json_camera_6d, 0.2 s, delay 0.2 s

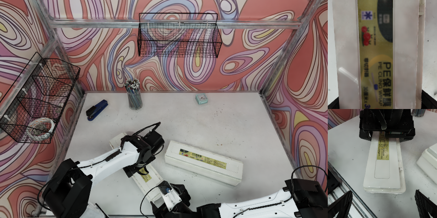R -4 321 709, -54 -16 82, 76 -51 40, 93. L -120 241 844, -23 40 89, 78 -47 41, 88. Camera 880, 0 -64 -77
{"right": {"position": [-0.004, 0.321, 0.709], "rotation": [-0.353, -0.845, -0.401, 0.763, -0.508, 0.399], "gripper": 0.093}, "left": {"position": [-0.120, 0.241, 0.844], "rotation": [-0.586, -0.785, 0.202, 0.777, -0.473, 0.415], "gripper": 0.088}}

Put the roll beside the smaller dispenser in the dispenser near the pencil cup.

{"right": {"position": [-0.004, 0.321, 0.709], "rotation": [-0.352, -0.845, -0.402, 0.764, -0.508, 0.399], "gripper": 0.094}, "left": {"position": [-0.118, 0.242, 0.849], "rotation": [-0.597, -0.779, 0.190, 0.773, -0.496, 0.397], "gripper": 0.076}}
